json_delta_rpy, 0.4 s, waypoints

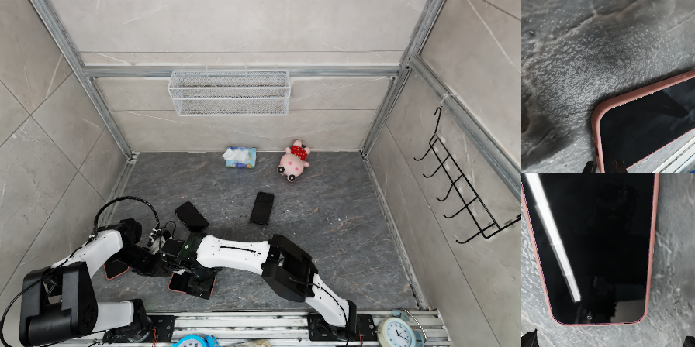R 132 108 49, 1 1 -100, 97 -23 1, 86. L 156 255 39, -10 -49 -87, -22 -84 50, 13. Camera -117 -57 888, 64 -1 -77, -1 -100 0

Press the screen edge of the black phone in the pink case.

{"right": {"position": {"x": -5.5, "y": 0.5, "z": -4.2}, "rotation": {"roll": -1.0, "pitch": 0.6, "yaw": 1.8}, "grip": 0.93}, "left": {"position": {"x": -2.8, "y": 2.2, "z": -5.0}, "rotation": {"roll": 0.3, "pitch": 1.6, "yaw": 2.4}, "grip": 0.13}}
